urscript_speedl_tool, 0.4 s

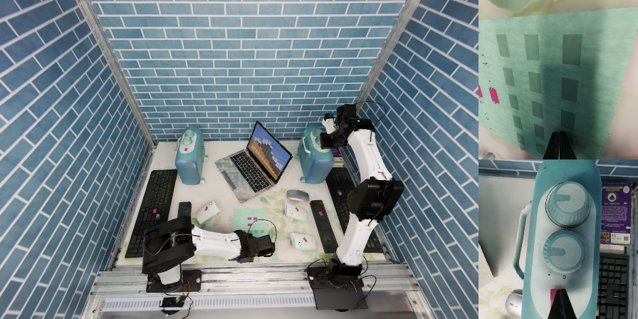R 388 639 626, -4 86 50, 100 -1 10, 0. L 26 869 260, 5 91 42, 3 42 -91, 0. Camera 884, 0 77 64, 100 0 0

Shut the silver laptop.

speedl(in_tool([-0.001, -0.002, -0.071, 0.00, 0.00, 0.00]), a=5) # right
rq_move(255) # right
speedl(in_tool([0.000, 0.000, 0.000, 0.00, 0.00, 0.00]), a=5) # left
rq_move(255) # left
